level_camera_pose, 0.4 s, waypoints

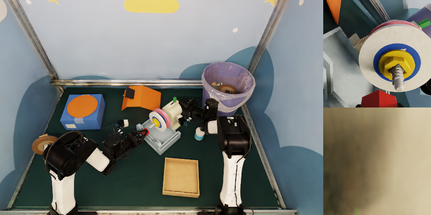R 119 772 675, -77 13 62, -9 -99 9, 51. L -74 789 500, 70 13 70, 42 -87 -25, 32. Camera 882, 1 76 64, 100 -2 0
R530693419423513562491401509051 L482697375570513570542413475032

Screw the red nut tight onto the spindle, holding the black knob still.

R530693419423513562491401509009 L483693375571506570538413468000
